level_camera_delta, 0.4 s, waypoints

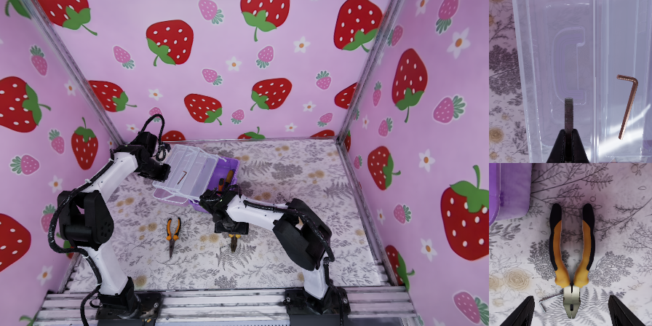R -70 832 357, 1 99 17, 100 0 -7, 73. L -353 768 554, 9 95 31, 96 0 -28, 6. Camera 900, -3 78 63, 100 3 0

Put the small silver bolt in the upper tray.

R501501499500500500501 L497509504502497500494
